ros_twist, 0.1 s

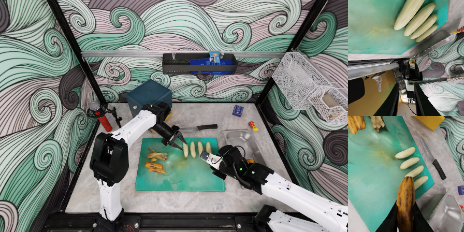R 243 -125 109, 56 32 -77, 79 -47 39, 25. L 296 18 170, -31 -73 -61, 71 -60 36, 29. Camera -58 58 799, 65 0 -76, 0 -100 0

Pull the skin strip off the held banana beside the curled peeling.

right_twist: {linear: {x: -0.005, y: 0.039, z: -0.007}, angular: {x: 0.01, y: -0.08, z: -0.12}}
right_gripper: {position: 0.024}
left_twist: {linear: {x: 0.005, y: -0.039, z: 0.002}, angular: {x: -0.07, y: -0.04, z: -0.11}}
left_gripper: {position: 0.029}
